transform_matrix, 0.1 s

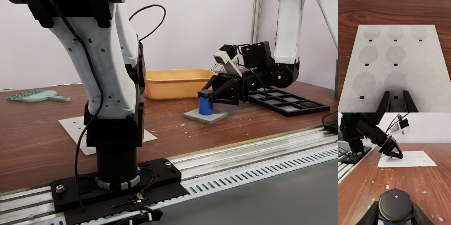R 220 1 56, -8 98 -16, 100 7 -2, 40. L 222 266 16, 74 7 -67, 10 -99 1, 17. Camera -429 419 266, 86 -41 -32, -43 -90 0
right matrix: 0.006 0.997 -0.076 0.220 0.166 0.074 0.983 0.001 0.986 -0.019 -0.165 0.056; gripper: 0.040
left matrix: 0.661 0.104 0.743 0.222 0.080 -0.994 0.068 0.266 0.746 0.015 -0.666 0.016; gripper: 0.017

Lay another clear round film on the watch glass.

right gripper: 0.033
left matrix: 0.665 0.112 0.739 0.221 0.077 -0.994 0.082 0.268 0.743 0.002 -0.669 0.015
